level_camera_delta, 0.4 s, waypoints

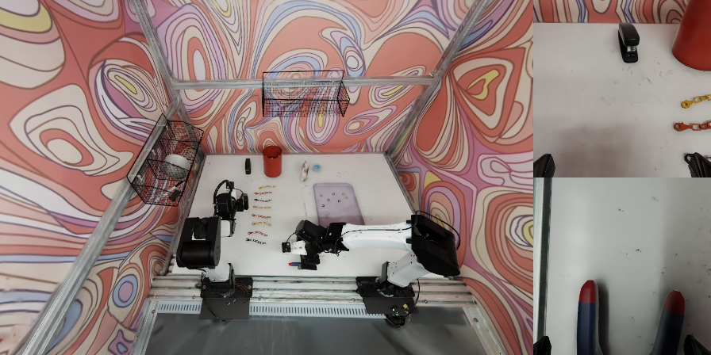R 101 842 259, -41 91 -3, -3 1 100, 89. L -179 799 541, 8 41 91, 100 -3 -7, 92. Camera 880, -3 78 63, 100 4 0

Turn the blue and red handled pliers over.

R504492505501513503499 L500500500
